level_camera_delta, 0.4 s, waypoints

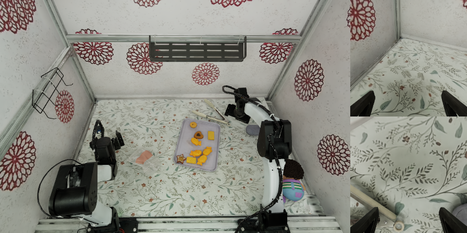R 356 823 700, 14 88 45, 90 7 -43, 86. L -331 765 520, -34 29 90, 93 -5 37, 93. Camera 877, 0 76 65, 100 0 0

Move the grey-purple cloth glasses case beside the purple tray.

R579468447497585502501 L500500500
